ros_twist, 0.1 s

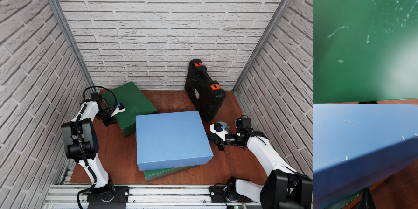R 233 -194 170, 27 85 -44, 95 -31 -1, 0. L 378 324 98, 21 -34 -92, -82 -57 2, 0. Camera -121 73 883, 63 -1 -78, 0 -100 1

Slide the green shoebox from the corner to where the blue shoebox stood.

right_twist: {linear: {x: 0.000, y: 0.000, z: 0.000}, angular: {x: 0.00, y: 0.00, z: 0.00}}
right_gripper: {position: 0.000}
left_twist: {linear: {x: 0.004, y: -0.094, z: -0.005}, angular: {x: -0.01, y: -0.04, z: -0.15}}
left_gripper: {position: 0.000}
